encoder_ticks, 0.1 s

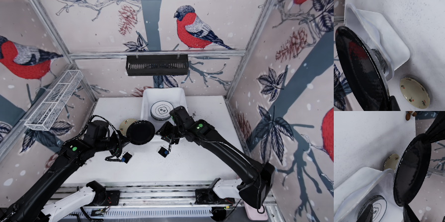R joints 42 75 75 -46 -19 -110, 228 -25 268, 25 69 -69, 24 64 73, 37. L joints -28 53 57 -48 17 104, 215 135 246, 47 -57 -68, -44 51 -74, 4. Camera -121 -63 877, 64 1 -77, -1 -100 -2
2525,2900,2901,1520,1828,796,37,1725,2648,2697,1503,2240,3236,4

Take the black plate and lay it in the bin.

2539,2918,2894,1550,1840,803,30,1725,2648,2697,1503,2238,3234,0
